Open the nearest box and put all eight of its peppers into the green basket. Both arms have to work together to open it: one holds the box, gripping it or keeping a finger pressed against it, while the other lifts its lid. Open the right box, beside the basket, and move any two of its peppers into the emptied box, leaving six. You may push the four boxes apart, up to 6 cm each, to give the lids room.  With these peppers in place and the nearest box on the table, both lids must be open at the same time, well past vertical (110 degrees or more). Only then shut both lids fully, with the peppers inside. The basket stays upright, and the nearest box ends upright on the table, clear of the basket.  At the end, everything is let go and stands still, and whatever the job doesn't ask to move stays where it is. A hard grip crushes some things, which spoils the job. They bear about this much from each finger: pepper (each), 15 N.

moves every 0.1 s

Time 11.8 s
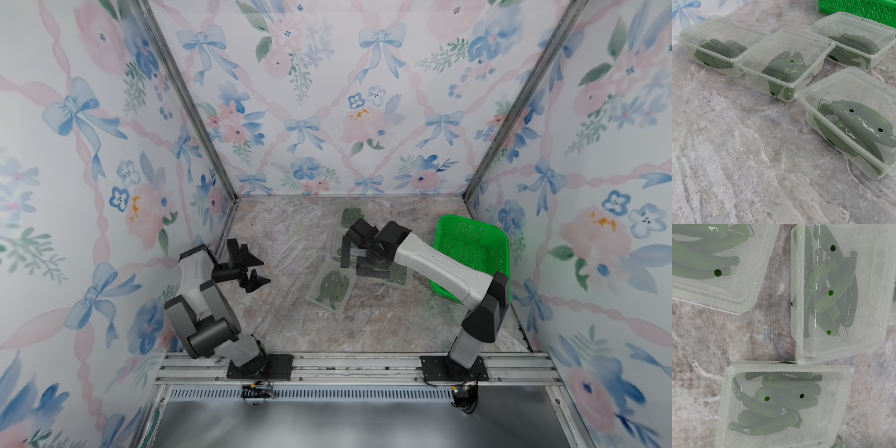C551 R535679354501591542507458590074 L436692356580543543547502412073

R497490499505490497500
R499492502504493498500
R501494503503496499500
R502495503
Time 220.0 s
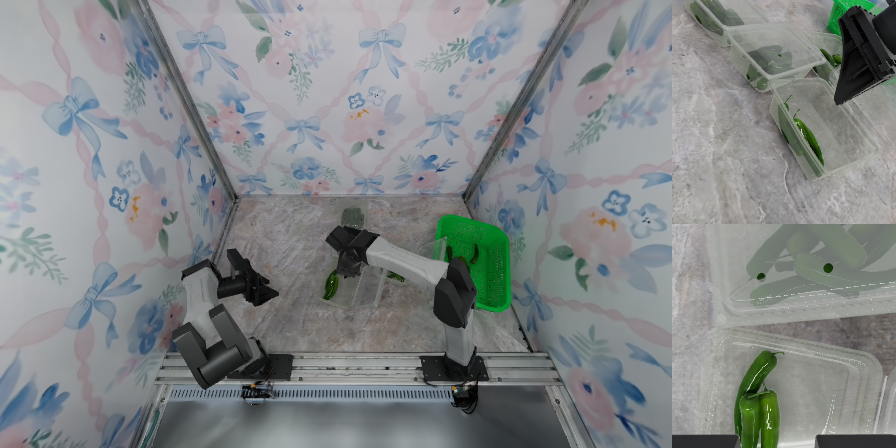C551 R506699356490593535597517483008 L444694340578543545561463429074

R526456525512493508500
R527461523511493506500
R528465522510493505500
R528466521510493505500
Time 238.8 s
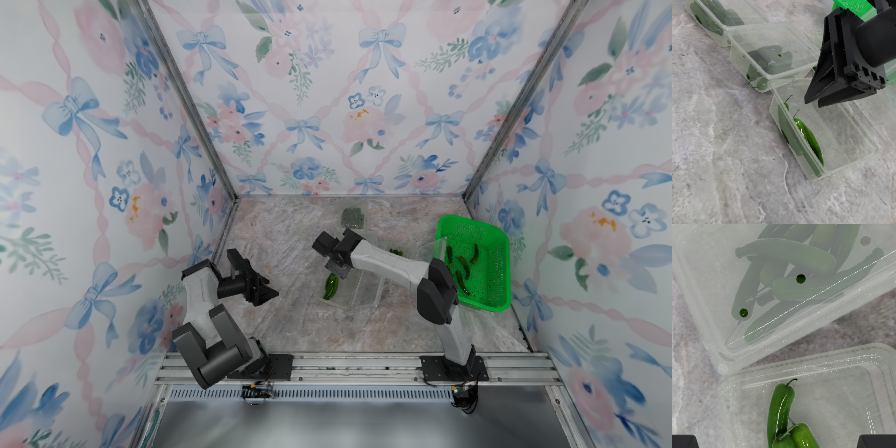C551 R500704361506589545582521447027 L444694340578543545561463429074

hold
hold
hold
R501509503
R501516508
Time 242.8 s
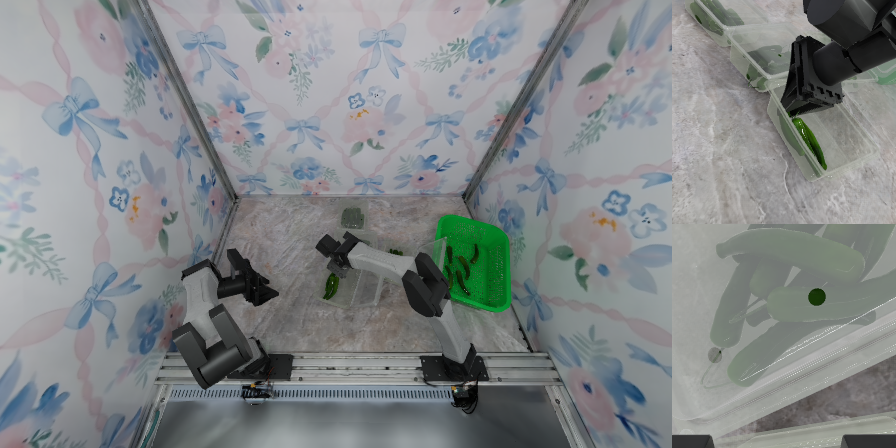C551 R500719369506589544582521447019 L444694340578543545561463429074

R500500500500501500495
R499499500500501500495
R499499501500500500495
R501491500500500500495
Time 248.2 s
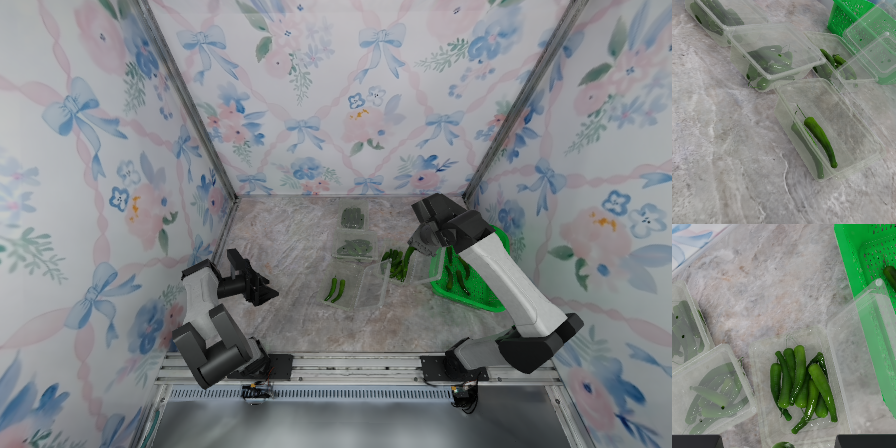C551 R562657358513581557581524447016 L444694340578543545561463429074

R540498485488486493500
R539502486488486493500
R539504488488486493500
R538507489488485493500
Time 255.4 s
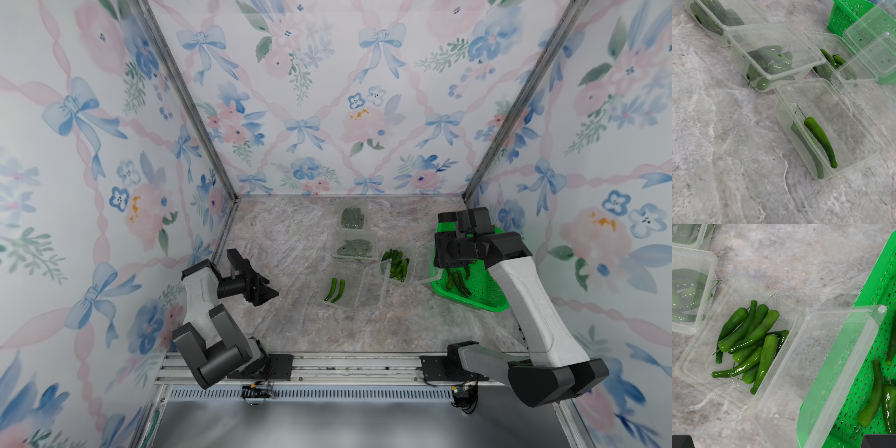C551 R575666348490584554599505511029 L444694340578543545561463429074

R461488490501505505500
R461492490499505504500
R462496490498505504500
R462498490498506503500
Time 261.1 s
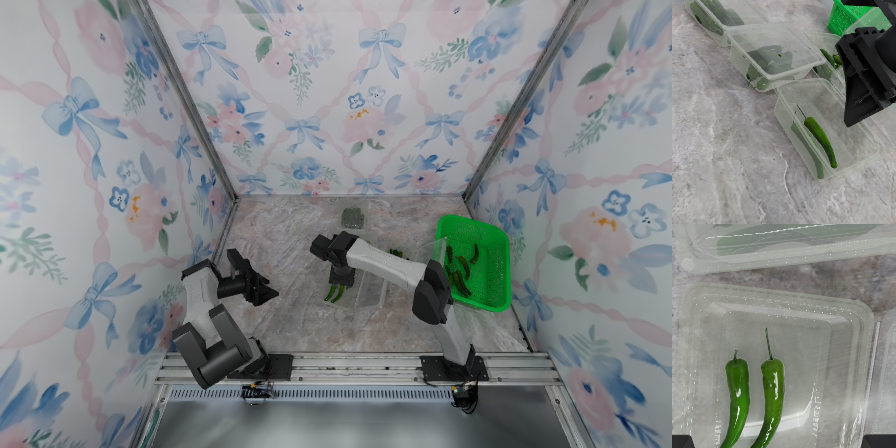C551 R504703346511597523598494479029 L444694340578543545561463429074

R496508508495499503500
R498508507494499503500
R499508508494499503500
R498507506495499502500
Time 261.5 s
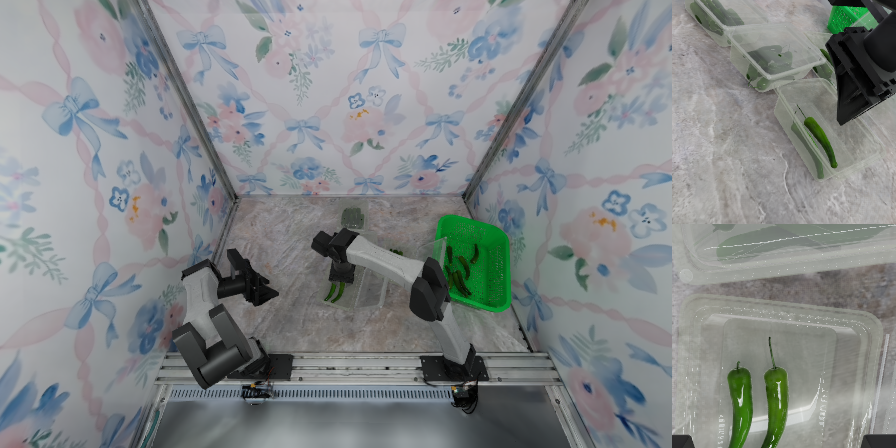C551 R504705348510597520597495478029 L444694340578543545561463429074

R498506503496499502500
R498505500497499502500
R499504499497498501500
R499504499498498501500
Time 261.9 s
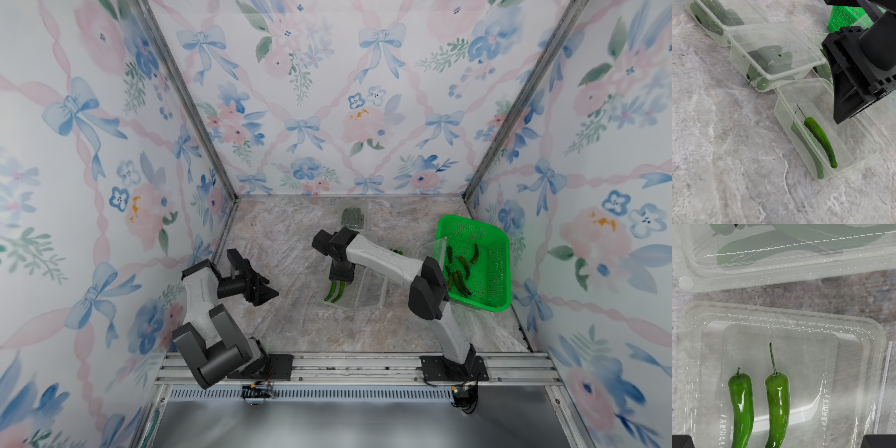C551 R504705349510598520598495478029 L444694340578543545561463429074

R499504499498499501500
R499504500
R499504500
R500504501
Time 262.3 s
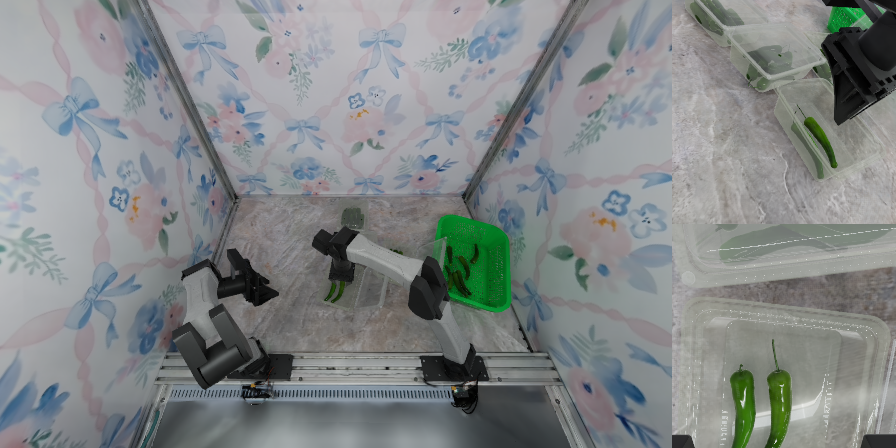C551 R504705349508598519598496479029 L444694340578543545561463429074

R500504501
R501503500
R501503500
hold
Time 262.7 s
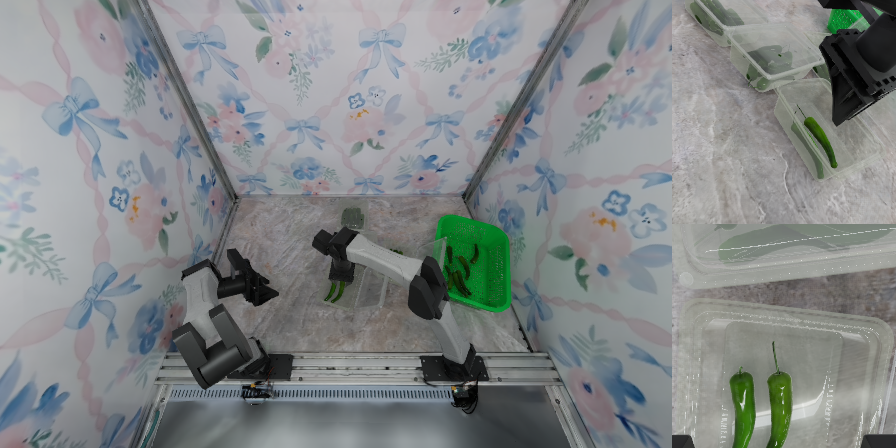C551 R504706349508598518598496479029 L444694340578543545561463429074

hold
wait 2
R501509502
R501518503
R501525505
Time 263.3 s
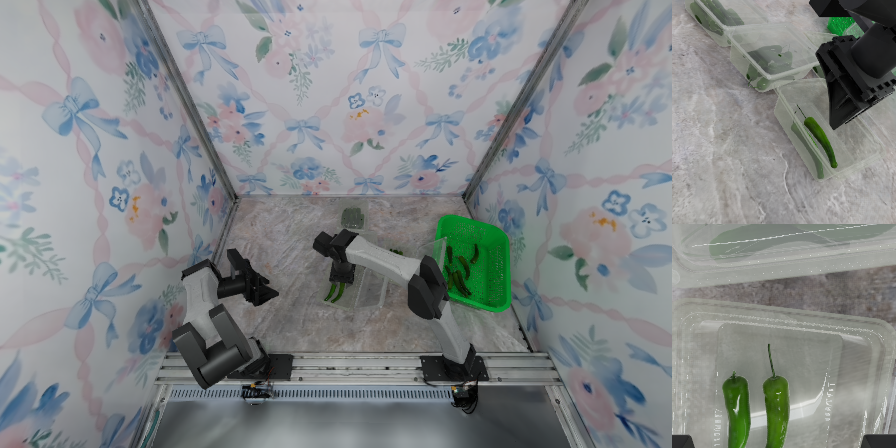C551 R504709349509598518598495479029 L444694340578543545561463429074

R499527507
R496523508
R495520508501499503500
R495516507502499503500
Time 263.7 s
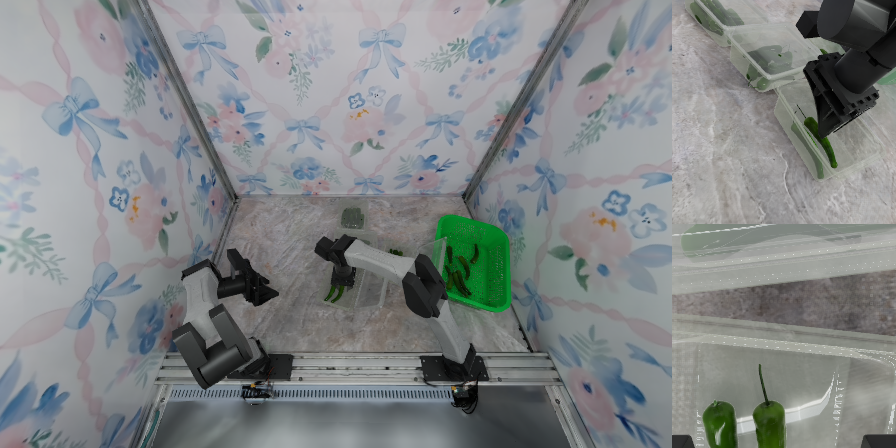C551 R506718350510598517598493479029 L444694340578543545561463429074

R496515507502499503500
R496510505
R496504504
R496500503501500501495
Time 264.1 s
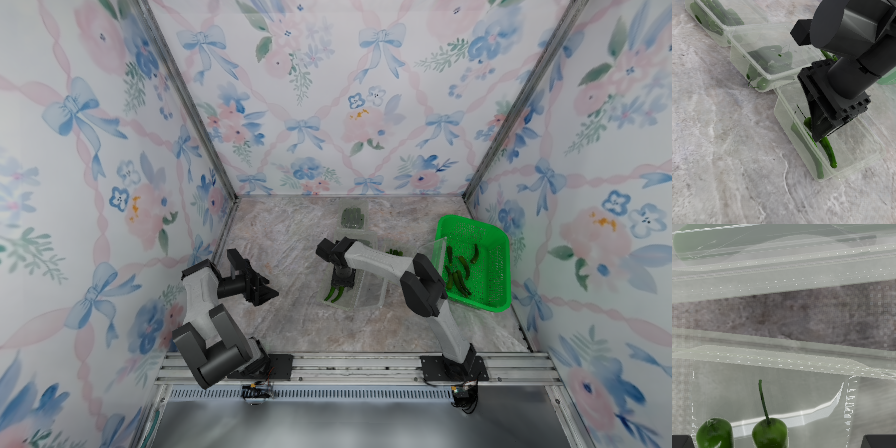C551 R505721350509598517598494480029 L444694340578543545561463429074

R496500503501500501495
R497499502501500501495
R498499502500500501496
R498499502500500501495
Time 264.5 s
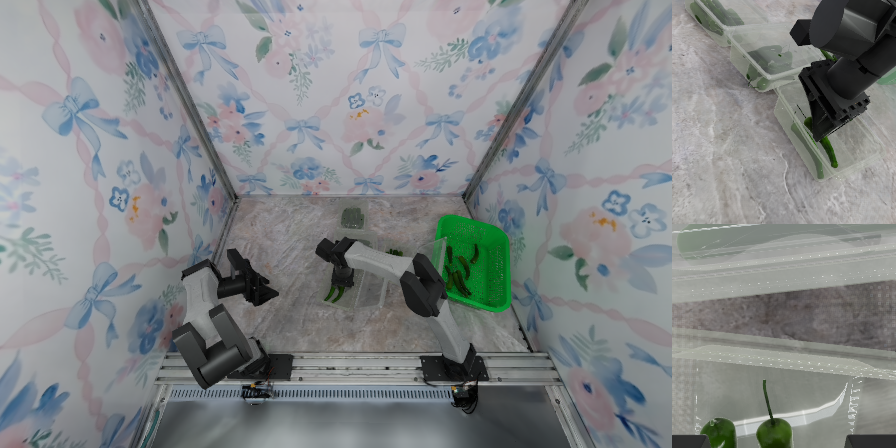C551 R505721351508598517598495480019 L444694340578543545561463429074

R498499502
R499499501
R499499501
hold
hold
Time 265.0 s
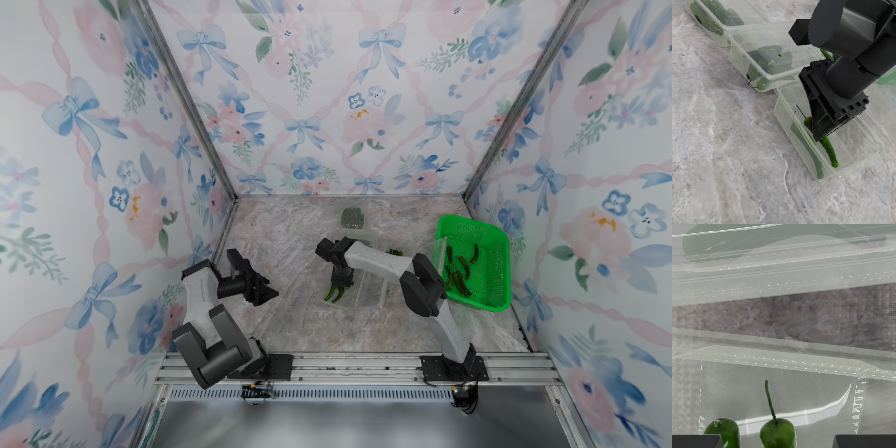C551 R504721351508598517598496480016 L444694340578543545561463429074

hold
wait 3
R500499500500500500495
R500499500500500500495
R500499500500500500495
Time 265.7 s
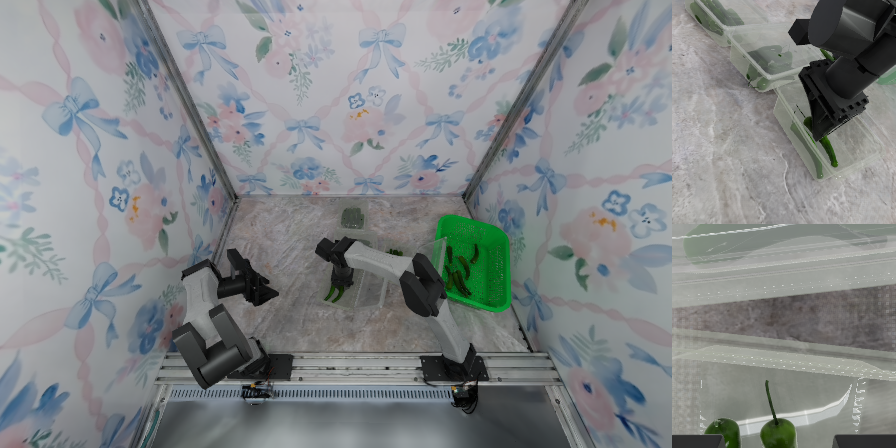C551 R504721351508598517598496480015 L444694340578543545561463429074

hold
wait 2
R500500500500500499508
hold
hold
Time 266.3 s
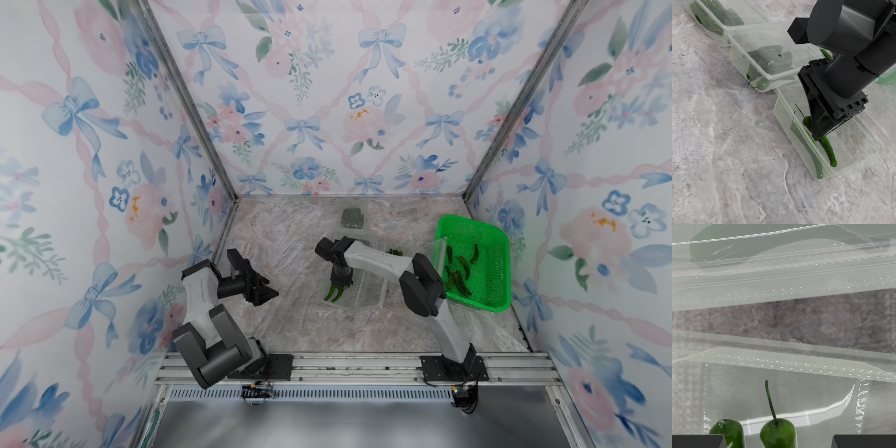C551 R504721351507598517598496480014 L444694340578543545561463429074

R502500499
R502500498
R502492499
R501484499
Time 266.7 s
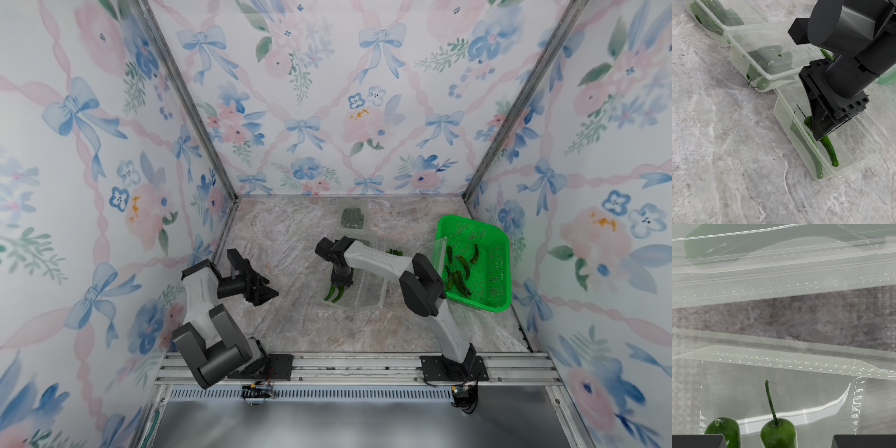C551 R504720351508598517598495480014 L444694340578543545561463429074

R500473500
R500466500
R501460499
R503458498
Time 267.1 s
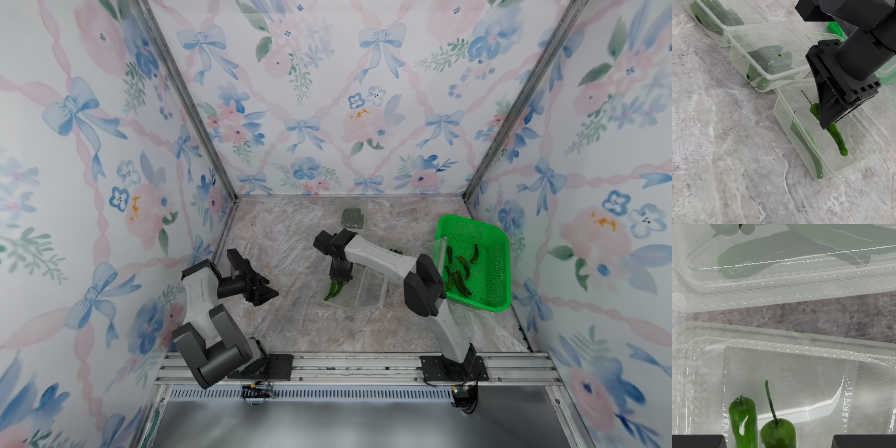C551 R503711352507598518598497480014 L444694340578543545561463429074

R505459496
R506464495
R508480494498500497500
R508493493498500496500
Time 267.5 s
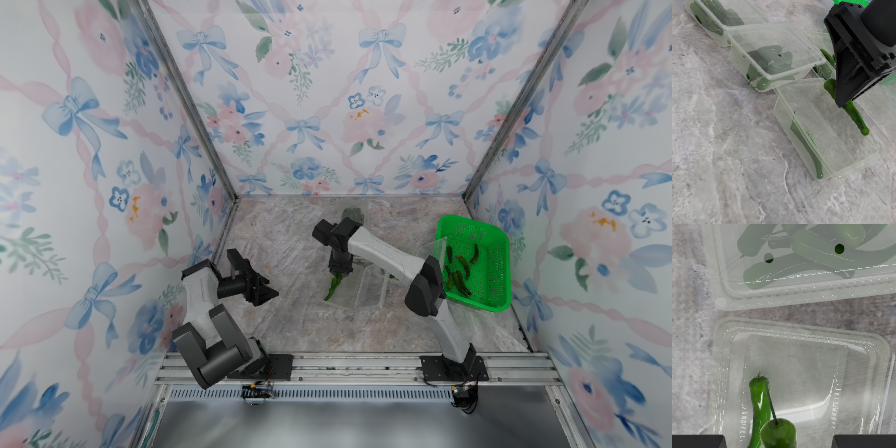C551 R502699353505598519598499480014 L444694340578543545561463429074

R508503494498500496500
R505504496498500497500
R504503498
R503503498
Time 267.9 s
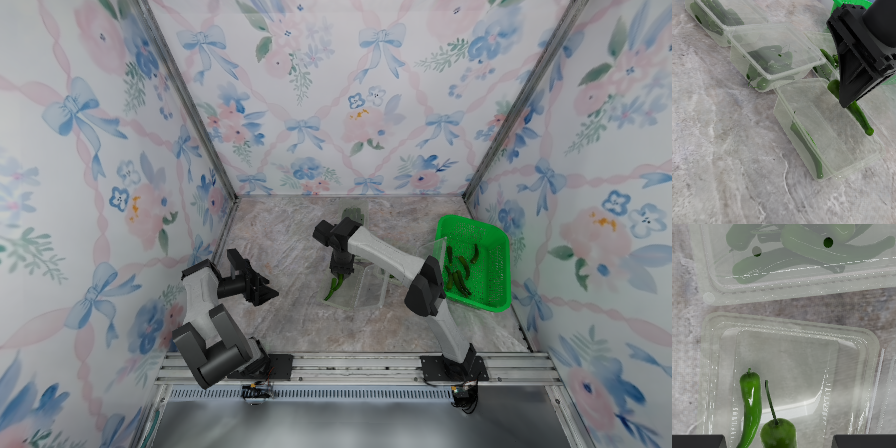C551 R504699351507598518598497480014 L444694340578543545561463429074

R502503499
R501502499
R501502500
R501502499
hold
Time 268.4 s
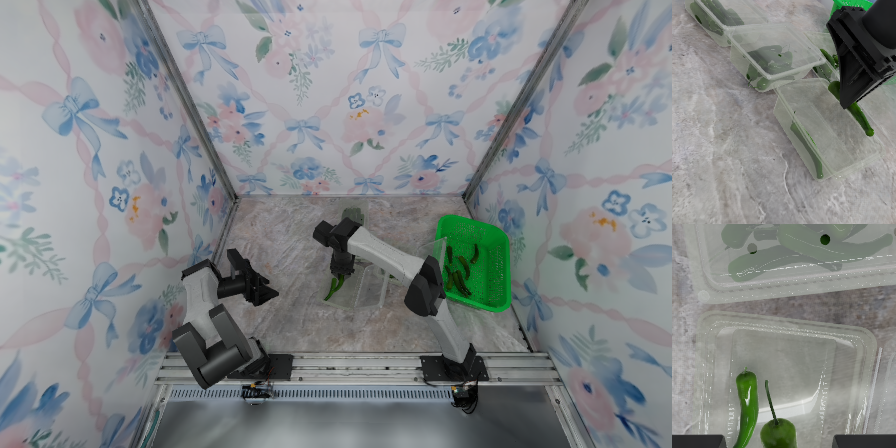C551 R504699351508598517598496480014 L444694340578543545561463429074

hold
hold
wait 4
R505495507503500502500
R510491512506499503500
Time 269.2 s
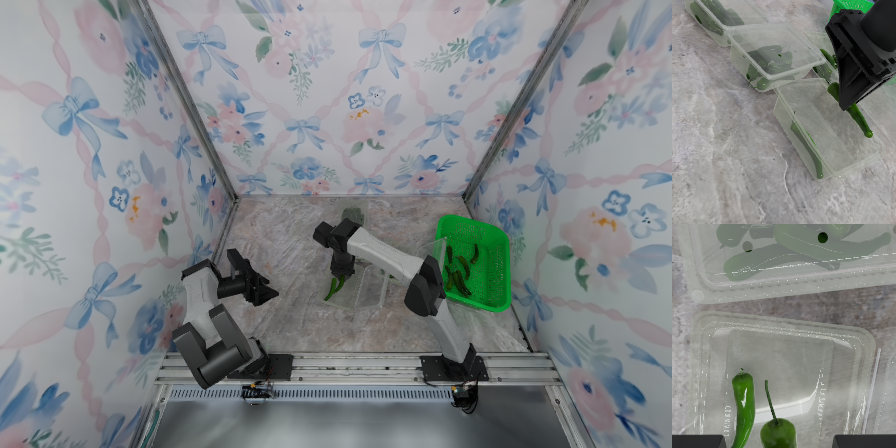C551 R505701351509598516598494480015 L444694340578543545561463429074

R518482521510498505500
R523467529514498508500
R524457536518497511500
R523454538520496511500
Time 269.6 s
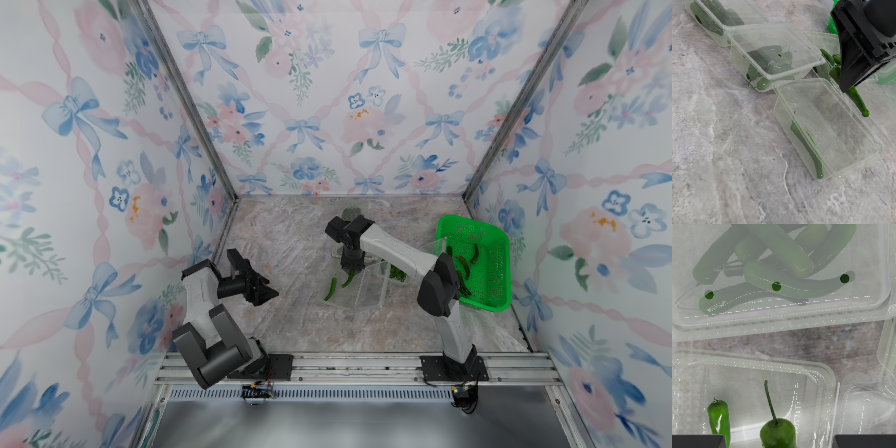C551 R513699356508597522598496479015 L444694340578543545561463429074

R523459536519496510500
R522464535518495509500
R523467534518495509500
R523466534518495508500
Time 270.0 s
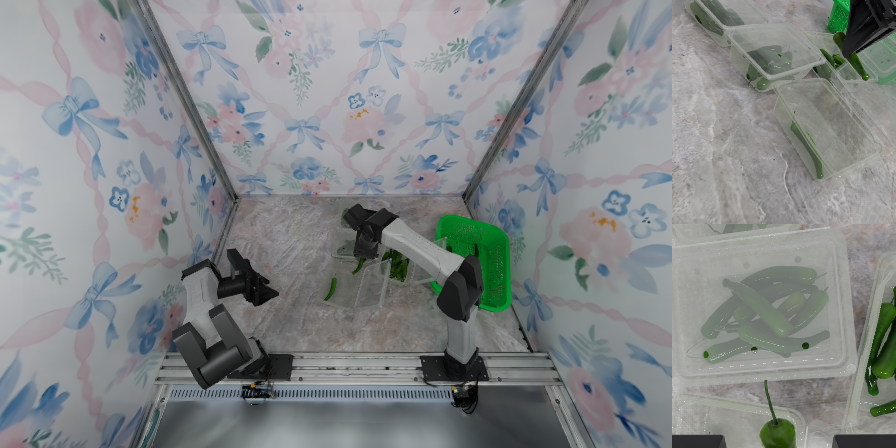C551 R523690367500593537598507482015 L444694340578543545561463429074

R523463534519495509500
R523461535520494509500
R524462534520494509500
R524463533520494509500
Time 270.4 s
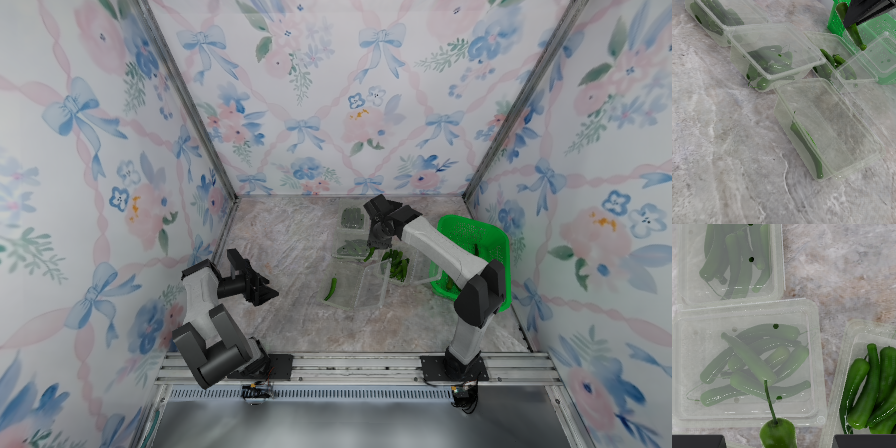C551 R532684375496587549598514484015 L444694340578543545561463429074

R522464532520493510500
R522464532520493510500
R522464531520491509500
R522463531520490507500
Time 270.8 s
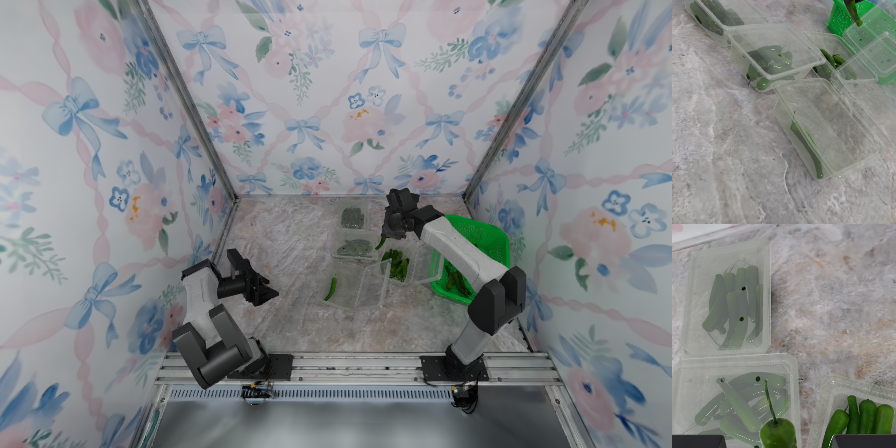C551 R543677386490577562597522489015 L444694340578543545561463429074

R523464530517486501500
R523465529515483496500
R524467528513481492500
R525468529513479490500
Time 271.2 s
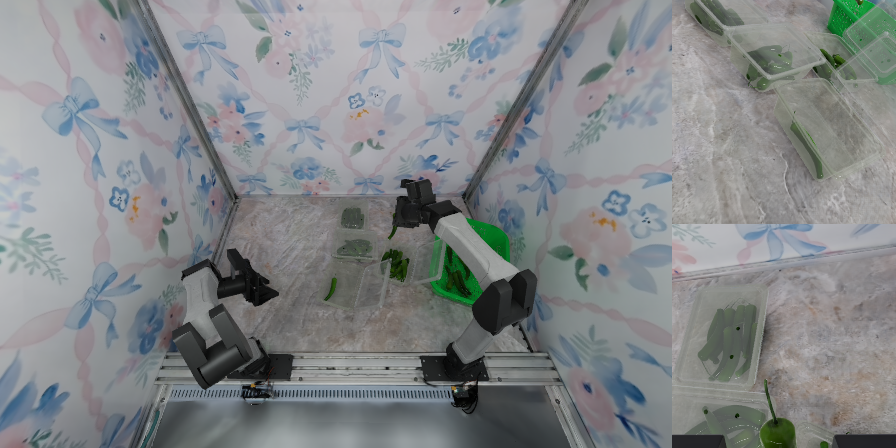C551 R553670394485570570598518502015 L444694340578543545561463429074

R527476529511478488500
R530484526509478486500
R532489524508477484500
R532491520508477483500
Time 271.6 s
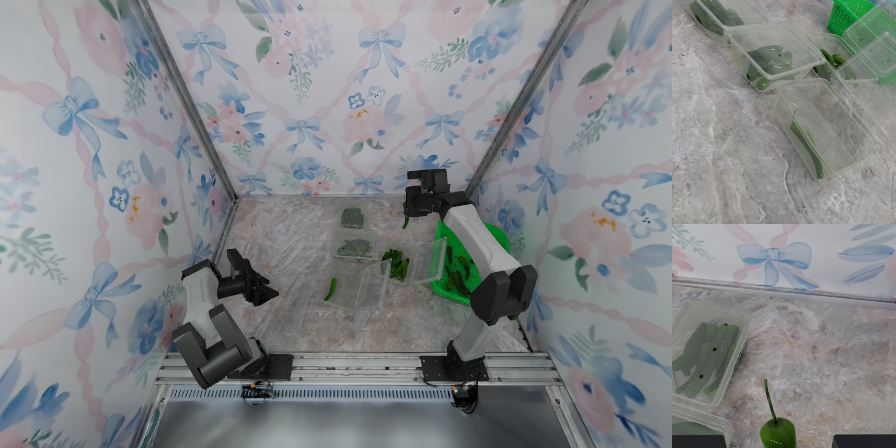C551 R564667403483567572598504520015 L444694340578543545561463429074

R533494516508476483500
R535497513508476483500
R536501511506477485500
R536505509505479486500
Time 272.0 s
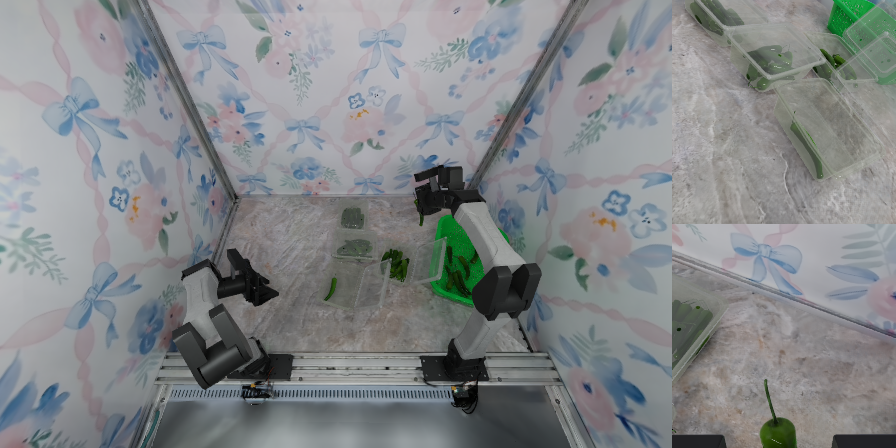C551 R576668406481566572592487536015 L444694340578543545561463429074

R534510506499482490500
R533514503494484493500
R532517499490486496500
R532517494488487497500
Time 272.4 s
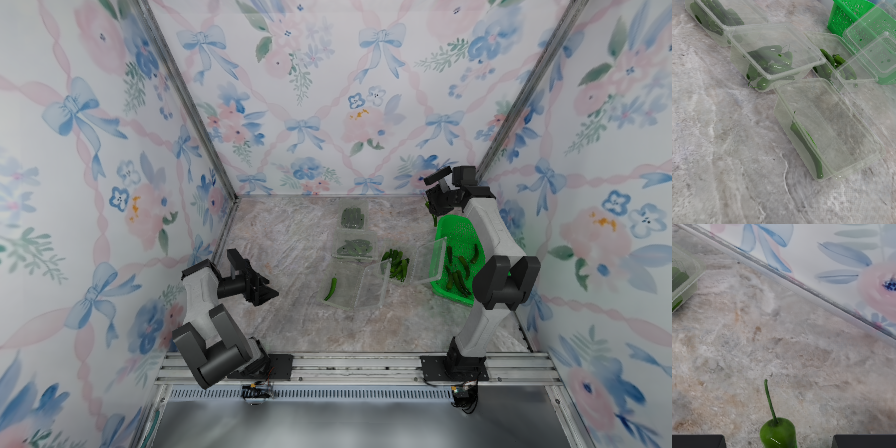C551 R589674408479572566587482547015 L444694340578543545561463429074

R530518488488488498500
R529518486488489499500
R527520484488489499500
R527521485488490499500
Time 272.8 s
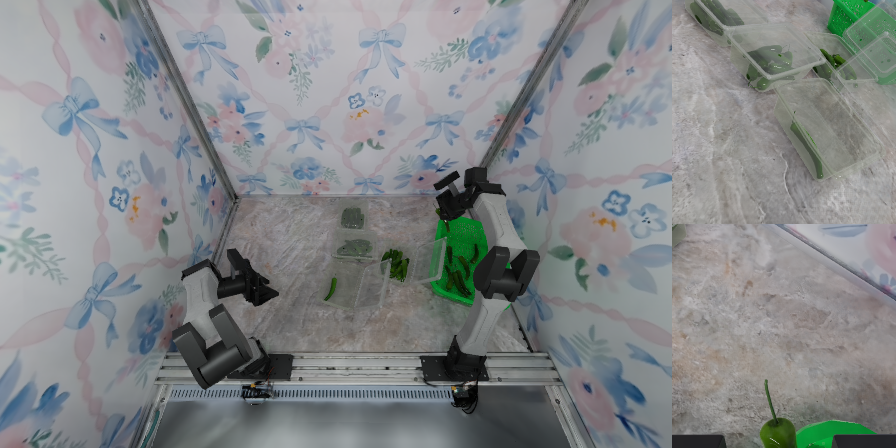C551 R601682406477581555583487554015 L444694340578543545561463429074

R527522485488490499500
R528522485488490499500
R528522486488490499500
R528523486487490499500
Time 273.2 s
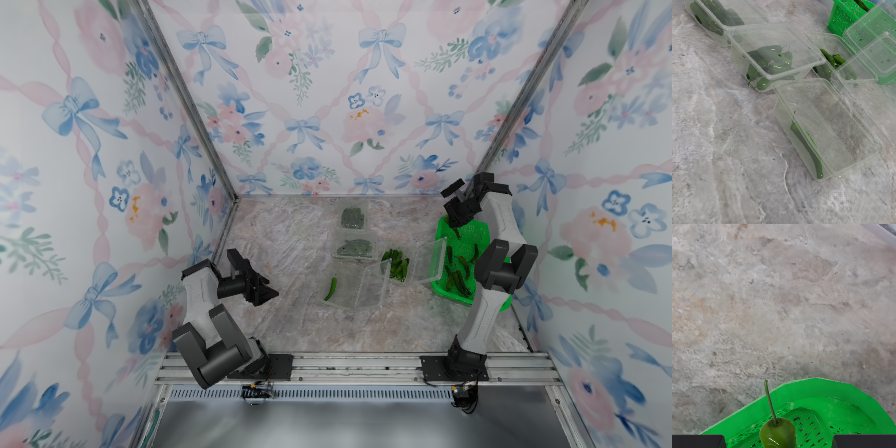C551 R611692402476588542579492561015 L444694340578543545561463429074

R525523486488490500500
R523524486489491500500
R520524486493493500500
R518523489497495500500
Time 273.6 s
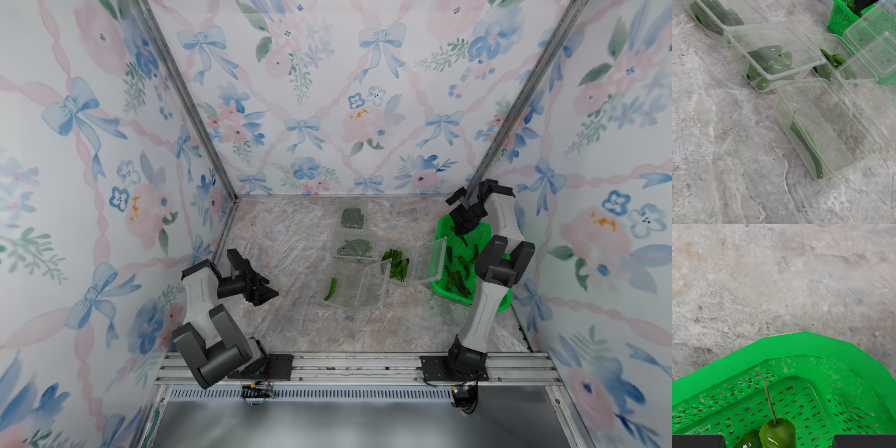C551 R619701398474592530575500566015 L444694340578543545561463429074

R512514494500497500500
R508514499502497500500
R505511506505498499500
R504512507505498499500
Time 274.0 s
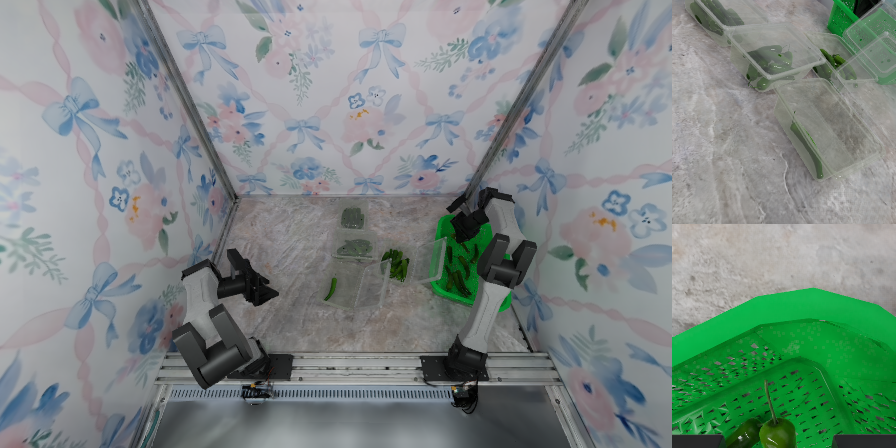C551 R621709395473593526574503567015 L444694340578543545561463429074

R504506507505498499500
R504501509506499499500
R504500509506499499500
R503502506505499500500
